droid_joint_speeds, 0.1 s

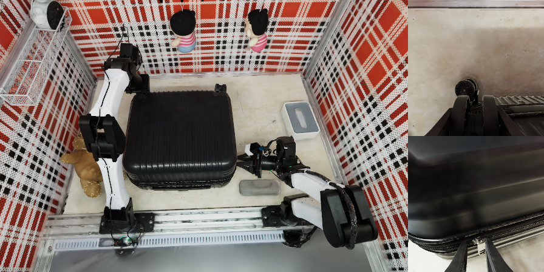R joints 8 63 10 12 -62 -35, 197 -126 106, 24 93 -29, 96 -26 -4, 24. L joints -5 123 122 -64 -1 -4, 511 259 183, 42 -2 -91, -1 -100 2, 44. Camera -166 17 930, 50 -1 -86, -4 -100 -1

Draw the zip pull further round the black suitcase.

[0.01, 0.01, 0.00, 0.02, 0.01, 0.01, 0.73, 0.00, 0.00, 0.00, 0.00, 0.00, 0.00, 1.00]
